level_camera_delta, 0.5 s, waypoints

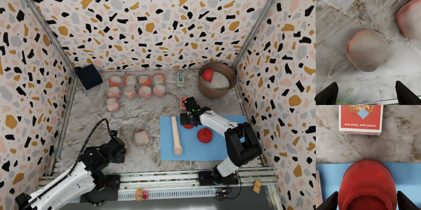R 196 938 420, -1 95 32, 100 0 2, 81. L -211 887 214, 3 92 38, 100 0 -9, 80. Camera 978, 1 87 49, 100 -1 0

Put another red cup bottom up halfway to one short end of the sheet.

R500500500500500500496 L500501500500500500485
